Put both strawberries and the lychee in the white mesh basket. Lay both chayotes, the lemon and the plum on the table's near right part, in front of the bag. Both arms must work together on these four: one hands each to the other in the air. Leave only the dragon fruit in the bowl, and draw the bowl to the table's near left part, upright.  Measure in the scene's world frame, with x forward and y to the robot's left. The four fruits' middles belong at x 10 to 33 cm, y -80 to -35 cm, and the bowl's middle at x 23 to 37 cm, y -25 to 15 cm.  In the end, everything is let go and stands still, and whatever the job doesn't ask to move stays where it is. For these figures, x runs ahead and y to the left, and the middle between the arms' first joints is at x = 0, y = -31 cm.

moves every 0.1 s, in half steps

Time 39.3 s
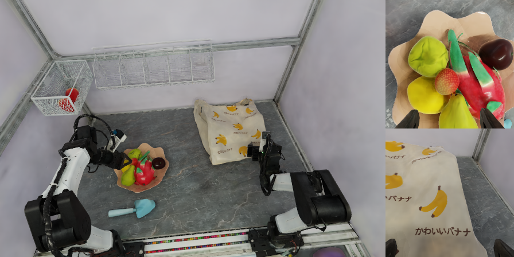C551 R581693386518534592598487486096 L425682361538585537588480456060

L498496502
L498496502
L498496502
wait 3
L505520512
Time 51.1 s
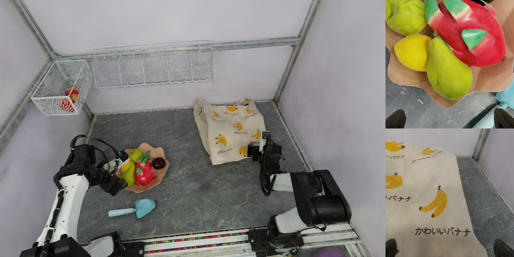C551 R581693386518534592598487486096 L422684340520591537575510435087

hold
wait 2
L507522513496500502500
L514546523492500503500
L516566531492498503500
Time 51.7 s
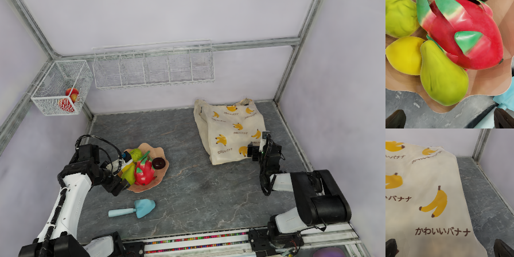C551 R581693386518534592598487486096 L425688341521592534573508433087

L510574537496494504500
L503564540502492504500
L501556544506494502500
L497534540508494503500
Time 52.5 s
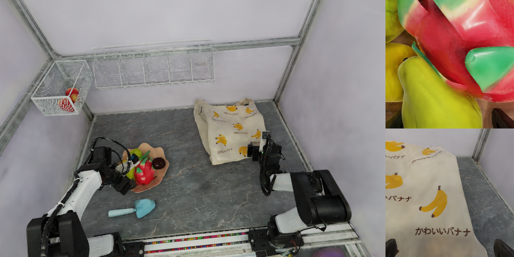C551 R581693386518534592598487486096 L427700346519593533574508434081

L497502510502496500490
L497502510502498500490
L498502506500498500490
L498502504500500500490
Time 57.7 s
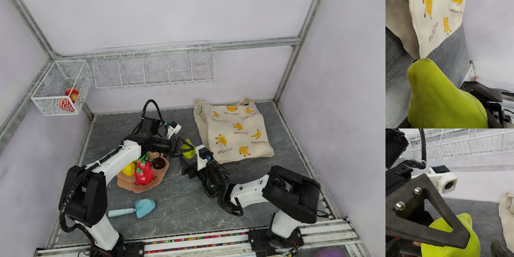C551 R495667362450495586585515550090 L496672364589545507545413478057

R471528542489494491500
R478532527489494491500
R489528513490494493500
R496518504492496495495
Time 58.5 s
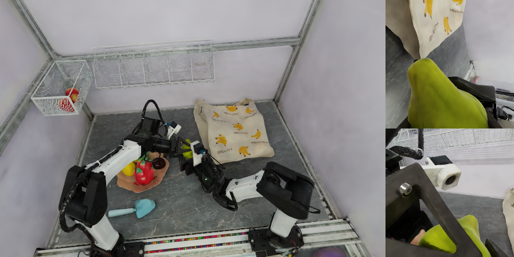C551 R492670366448501585585513551077 L496672364589545507545413479057

R500502502498498500490
R500502502498500500490
R500500500500500500490
R498498498500498500490
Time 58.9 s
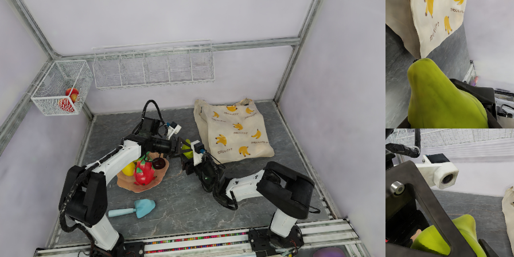C551 R492671367448503586585513551062 L496672364589545507545413479057

R498496498500498502490
R498496498502498502490
R498494498502498502490
R498494498502498502490
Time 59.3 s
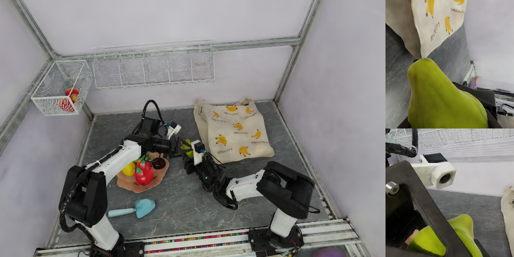C551 R492671367449503586585514550052 L496672364589545507546413479057

R498494498502498502490
R498494498502498502495
R498494498502498502495
R498494498502498502495
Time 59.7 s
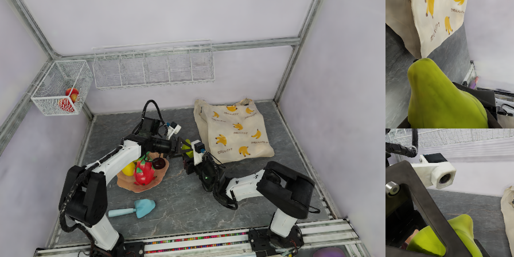C551 R492671367449503586585513550051 L496672364589545507546413479057

R498496498502498502505
R498494498
R498494498
R498494498
R498496498
R498494498
R498496498
R498496498
R498496498
R498496498
R498496498
R498496498
R498496498 L500498500502500500522
R498496498 L500500500502500500522
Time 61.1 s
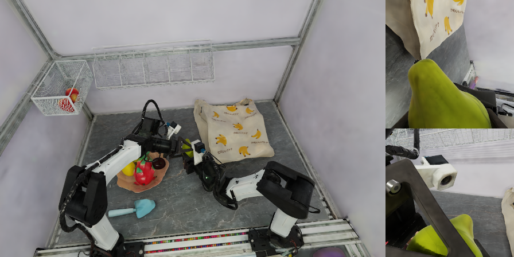C551 R492670367447500585584514552051 L496672364589545507545413479071

L500500500502500500514
R508516503496506494500
R510520507495508492500 L496502498
R510520507495508492500 L498502498
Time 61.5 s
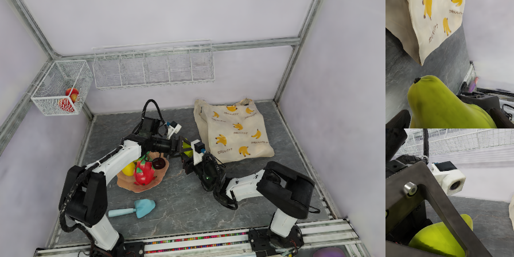C551 R491668366445498583582516555051 L496672364589544507545413478078

R510520507495508492500 L498504498
R510518507495508492500 L496504498
R508514505496506494500 L472490496
R504508502498504496500 L446478494
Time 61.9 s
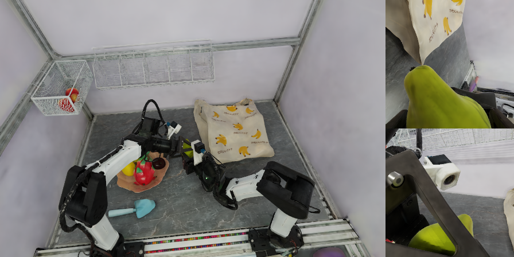C551 R492671367448501585584514552051 L495672364589545507545414478078

R519504481 L422470491500504506500
R535502460498502498500 L408458492505510508500
R577504459492508495500 L414474490513522519500
R604500467488512495500 L431500479514536529500
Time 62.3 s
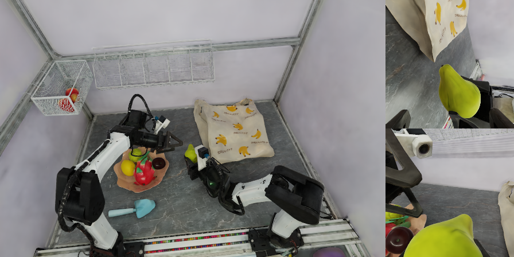C551 R498672361448506586585513551051 L482666367586550508549419469078

R631510483480518493500 L444536474511546541500
R645532494473522486500 L440564472511550551500
R654552501467524480500 L430570471510550555500
R653566496462522475500 L426564473514550557500
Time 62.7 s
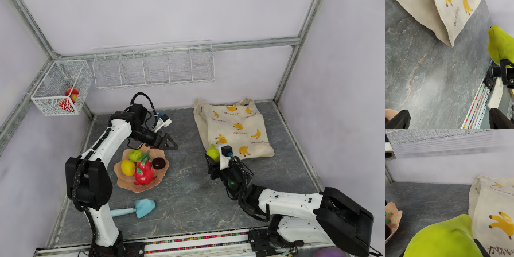C551 R522670360460513591591516537051 L476671368575566496555435448078

R649578490458518473500 L423558477516552559505
R645586484454516473500 L421556479516552559505
R644592480452514471500 L421558483516552561500
R640596478448510472500 L421558481516552561500
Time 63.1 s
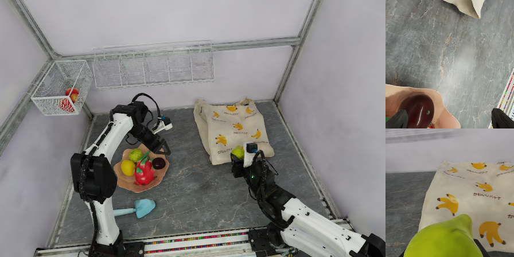C551 R548674361478529593597513519051 L467677368554584492554459427082

R636594473448508472500 L421558485516550561500
R628586473448504474500 L423554487516550561500
R618570472453500479500 L433548489512544553500
R614550478459498483500 L441544490509536547500
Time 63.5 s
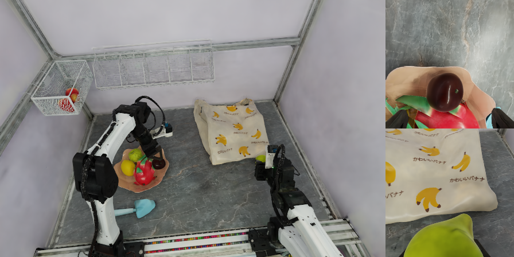C551 R576686358499553585600504499051 L459682369530595494543481412082

R611536484465496486500 L455536487502522532500
R609528487467494486500 L467526484497512522500
R591534492473490488500 L477516484493506514500
R574538497481488489500 L483512483493502512500
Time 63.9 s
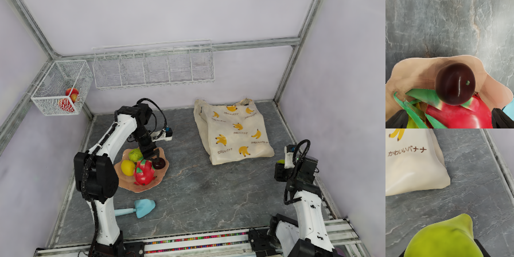C551 R598694355510569571599497489051 L456685369521598495537487408082

R538552503493484491500 L485510483491500509500
R517558511500484494500 L487510481491500507500
R501552516508484495500 L489510481491500507500
R499546512508488497500 L493508483492498505500
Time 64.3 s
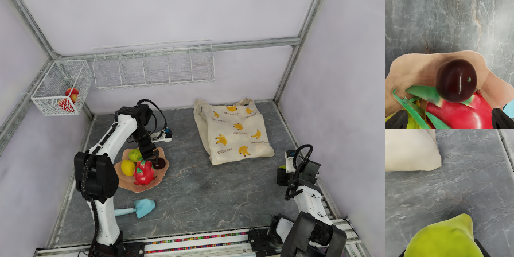C551 R601705354509574567600495493051 L454686368518598494537487408082

R499528516512490497500 L495504488494498504500
R501520516512492497500 L499502492
R499510514510494499500 L500502496
R497506510508494501500
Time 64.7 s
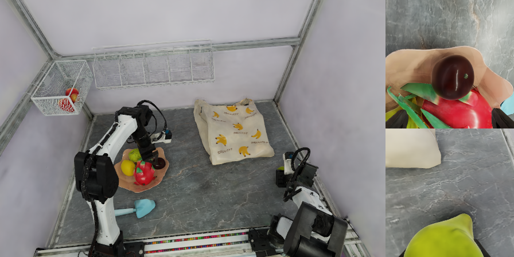C551 R602709355510572569600493494051 L454686367517598492537486408082

R496502506506494502500
R494506502504494502500
R492506499504494504500
R492506499502494504500
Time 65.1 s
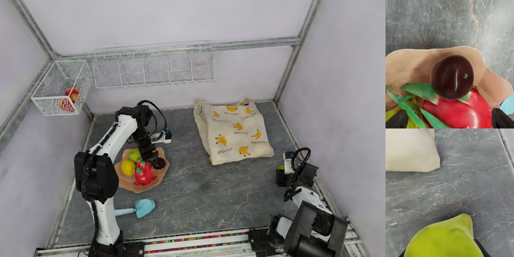C551 R602709356509571570600492494051 L454686367517598492538486408082

R492506499502494504500
R492504499
R494504498
R496502498
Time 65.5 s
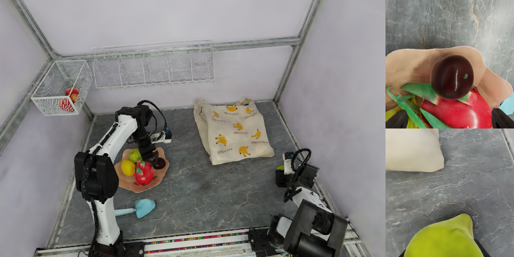C551 R601709356507570571600494497051 L454686367517598492538486409082

hold
hold
hold
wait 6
R500502498498502500514 L508526497500502498505
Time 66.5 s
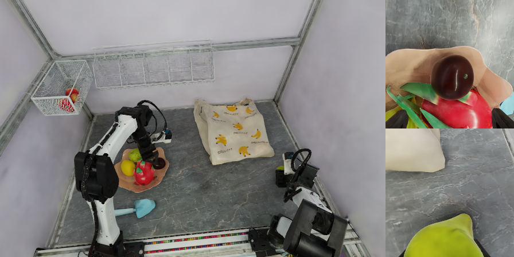C551 R601709356506570571600494497053 L454687367517598492538486409083

R500502498498502500512 L514550495500502498505
R500502498498502500520 L519568493
R502500500500502498512 L522566502
R502474496500502498507 L519558511508500497500
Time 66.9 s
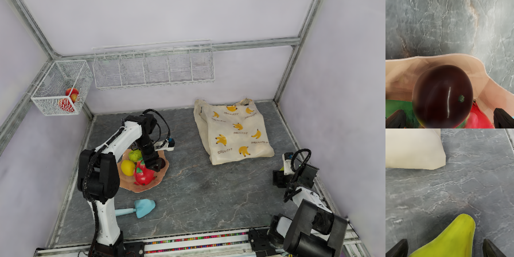C551 R601709355506571570600495497074 L456698363516598488537482409087

R503448490 L517554515510498497500
R503418486 L513532517510498497500
R505398488 L509518515508498497500
R501406484 L507504517506498496495
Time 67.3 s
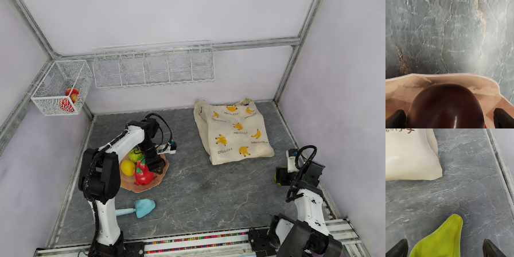C551 R602697354509568572600492495074 L457703364517598490537485408086

R494424478496498504500 L503502512504500498495
R489460479494496506500 L504500506502500498490
R489480487494496504500 L504500506502500498490
R490490495496494504500 L502500504502500498490
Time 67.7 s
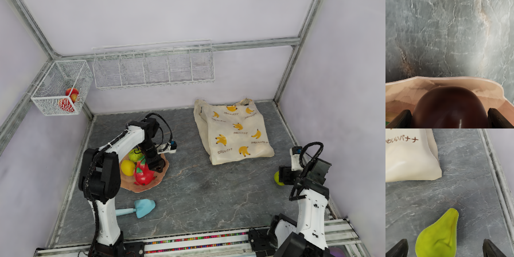C551 R601692351508571570600494494074 L457703365517598492537486408073

R496486504 L502500504500500498490
R499480508504496498500 L502500502500500498490
R501476512506496496500 L502500500500500498490
R501480510506498498500 L500498500500500500490
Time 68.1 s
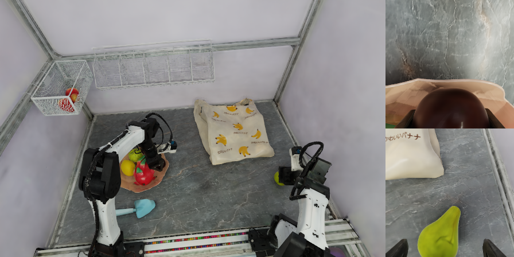C551 R601691351507572569600494495074 L458703365517598492537486408059

R501486508 L500498500500500500490
R500492504 L500498500500500500490
R500496502 L500498502500500500490
L500498500500500500490
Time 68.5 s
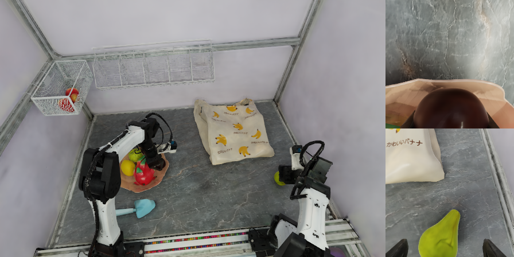C551 R601690351507571570600494496074 L458703365517598492537486408053

L500498500500500500495
L500498500500500500495
R478484502496494504500 L504476504508500497495
R456470505491486509500 L508454507515500493505
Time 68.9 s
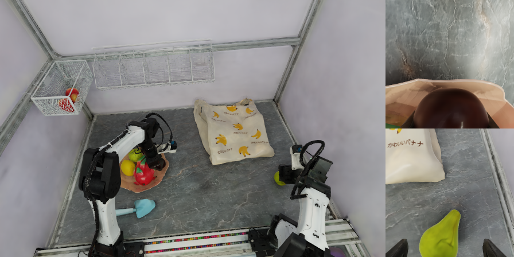C551 R600688352505571570600495498074 L458703365518598492537485408053

R417450506485476519500 L523434518525498482500
R388446502474470528500 L538414529536496470500
R364454495463466538500 L562406530547492459500
R356462488457466541500 L581412524551490451500
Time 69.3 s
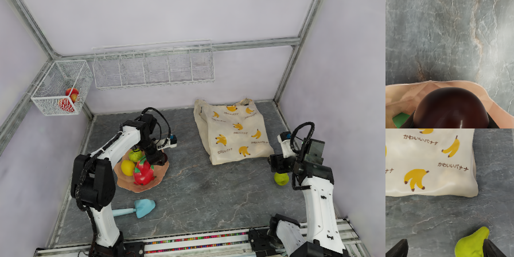C551 R583675357484574565598504519074 L463694367530595506538494408053

R355474480453464543500 L598424509554490446500
R353478478451464543500 L608426503558490442500
R355482478451462543505 L614424500562490440500
R355482480451462543505 L616416504568488439500
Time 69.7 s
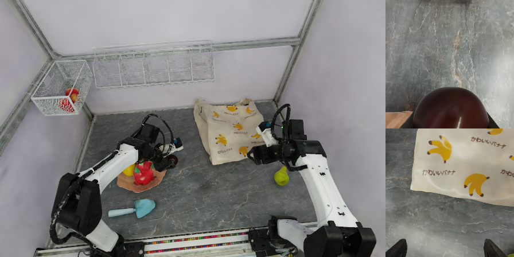C551 R560669358457579543588527539078 L477690361549583525541504409053

R359486482451460543505 L618408508571486435500
R361488482451460543500 L616398510573484433500
R361490482453458543500 L611390514575482431500
R361488480453456543500 L607382515577480431500
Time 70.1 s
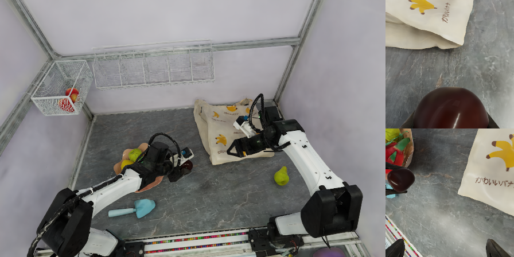C551 R538667360435575515570551550081 L494687354567561543544514411053

R363486481455456541505 L587380522570478437500
R365482481455456541505 L568376527562478442500
R387484478459462535500 L538390535549480453500
R409486476466468530500 L514414533534482466500
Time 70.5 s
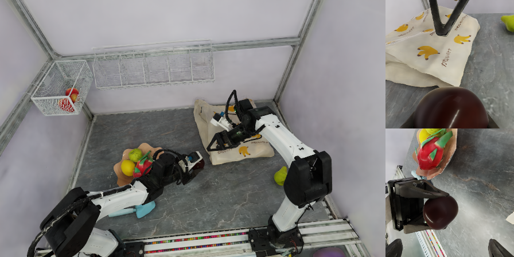C551 R518665362423562488548570552085 L505679354574537556551523417053

R450490473475480520500 L500436526524486478500
R476494472481488513500 L497448520519488483500
R492498473485494507500 L497456516517490485500
R496500478486496505500 L497460514515492487500
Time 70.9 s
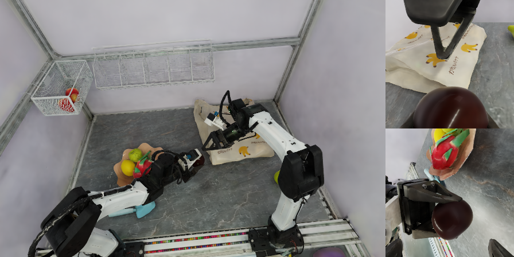C551 R513664361420557481541575552085 L505676356573531560555524420053

R495502480488496503500 L499464510513494489500
R497504482488496501500 L500470506511496491500
R497506484490496501500 L502476504509498493500
R499506488492498499500 L500482502506500494500
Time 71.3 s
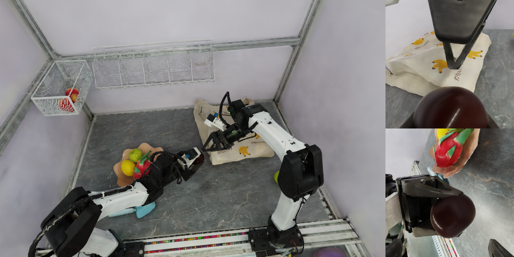C551 R513663359419555478539577549085 L505673358573526563558526423053

R498504494 L500488500
R500504496 L500494498
R500504498
R500504500
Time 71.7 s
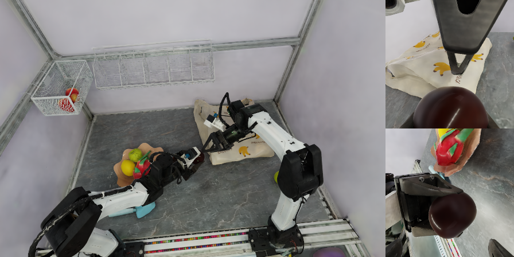C551 R513663358419555477539578549085 L505672358573524564558526423053

R500504500
R500504500
hold
R500504500
hold
R500504500
R500504502
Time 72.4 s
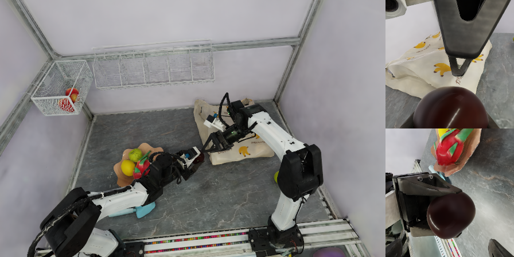C551 R513664358420555477539578548085 L505672358573524564558526423053

hold
hold
hold
hold
R482512495
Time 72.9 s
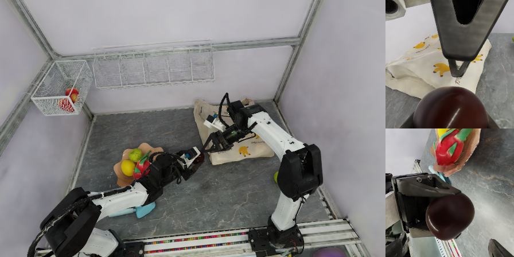C551 R512664358420555477539578548085 L505672357573524564558526423053

R463522489
R449530486
R445526490
R452518499508504503500
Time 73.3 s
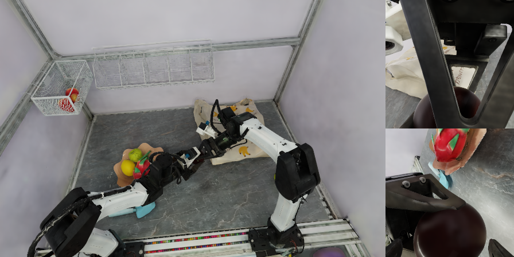C551 R505671354421554472539580545085 L505672357573524563558526423053

R456514505510506503500
R471502510512506503500
R485492515514506501500
R497486516514506501495
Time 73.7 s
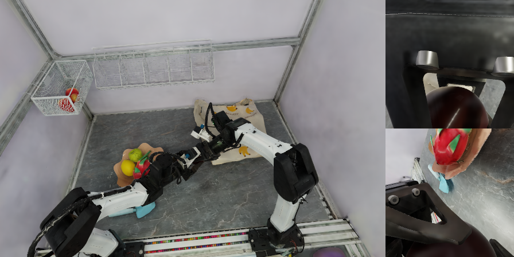C551 R500674353420553473539581545085 L505672357573524563558526423053

R501486514512504501495
R503486510510502499490
R503486508510502499490
R504484506510502501490
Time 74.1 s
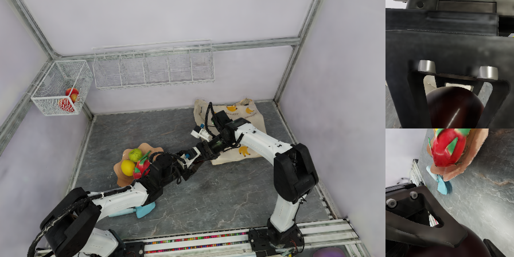C551 R500674354420554474540580545072 L505672357573524563558526423053

R504484506510502501490
R502486504508500503490
R500490504504500502490
R500492502502500502490 L500506502
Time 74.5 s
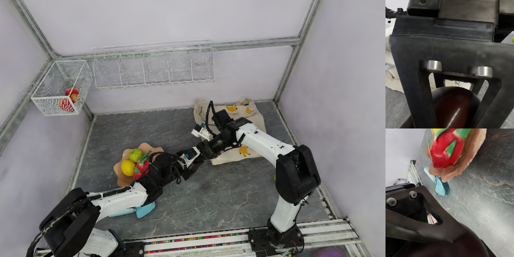C551 R500673354420556477541578548058 L505671357574523563558526423053

R498492502500500504490 L500506502
R498492500500498504490 L500506502
R496492500500498504490 L500508502
R496492500500498504490 L500508502
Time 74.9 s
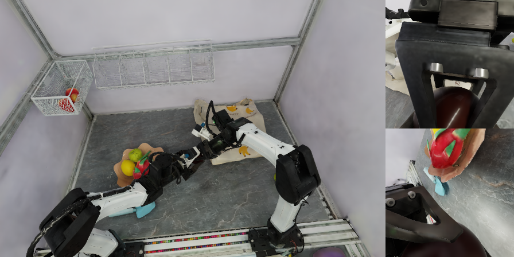C551 R500673355421556477541578548052 L505671357574523563558526423053

R496492500500498504495 L500508500
R496492500500498504495 L502506500
R496492500500498504495 L500506500
R496492500500498504505 L500506502
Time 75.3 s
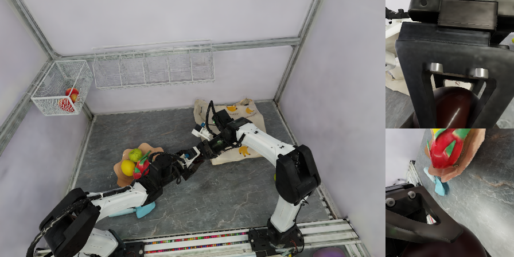C551 R500673355421556477541578548052 L505671357574523564558526423053

R498492500 L500508502
R496494500 L500508500
R496494500 L500510500
R496496498 L500510500
